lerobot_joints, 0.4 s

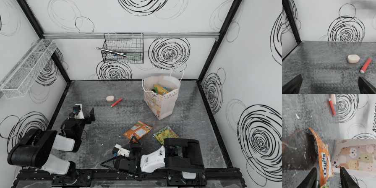R joints 85 101 39 0 69 -20, 179 -19 81, 94 9 -32, 33 -12 94, 38. L joints -6 87 9 70 -7 0, 357 292 134, 99 2 -14, 2 -100 0, 93. Camera -128 -61 879, 64 0 -77, -1 -100 0
{"right_j1.pos": 85.4, "right_j2.pos": 101.5, "right_j3.pos": 38.6, "right_j4.pos": 0.3, "right_j5.pos": 68.7, "right_j6.pos": -20.1, "right_grip.pos": 41, "left_j1.pos": -6.1, "left_j2.pos": 87.2, "left_j3.pos": 9.3, "left_j4.pos": 70.0, "left_j5.pos": -6.8, "left_j6.pos": -0.2, "left_grip.pos": 100}

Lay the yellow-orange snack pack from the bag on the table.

{"right_j1.pos": 89.1, "right_j2.pos": 94.8, "right_j3.pos": 50.9, "right_j4.pos": -38.2, "right_j5.pos": 70.8, "right_j6.pos": -0.5, "right_grip.pos": 41, "left_j1.pos": -6.1, "left_j2.pos": 87.2, "left_j3.pos": 9.3, "left_j4.pos": 70.0, "left_j5.pos": -6.8, "left_j6.pos": -0.2, "left_grip.pos": 100}
